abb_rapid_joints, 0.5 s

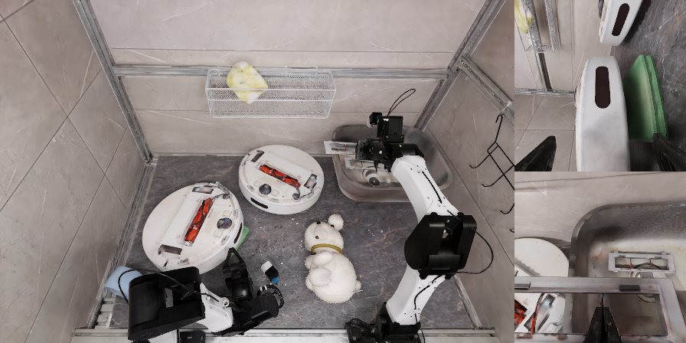R joints -2 106 100 -35 1 3, 525 -325 262, 75 -4 -66, -8 -100 -3, 3. L joints -77 96 21 24 -84 31, 212 118 104, 98 16 -8, -6 -15 -99, 93. Camera -131 74 926, 65 -3 -76, -4 -100 1
T_ROB_R: MoveAbsJ [-1.8,105.8,99.8,-35.0,1.1,2.6], vmax, fine, tool0;
T_ROB_R: g_MoveTo 2.9;
T_ROB_L: MoveAbsJ [-76.8,96.0,20.8,24.1,-84.0,31.4], vmax, fine, tool0;
T_ROB_L: g_MoveTo 92.6;

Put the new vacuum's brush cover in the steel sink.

T_ROB_R: MoveAbsJ [-12.2,114.0,108.0,-39.8,-3.9,-4.5], vmax, fine, tool0;
T_ROB_R: g_MoveTo 0.0;
T_ROB_L: MoveAbsJ [-76.7,96.0,21.0,24.4,-83.9,31.4], vmax, fine, tool0;
T_ROB_L: g_MoveTo 93.8;
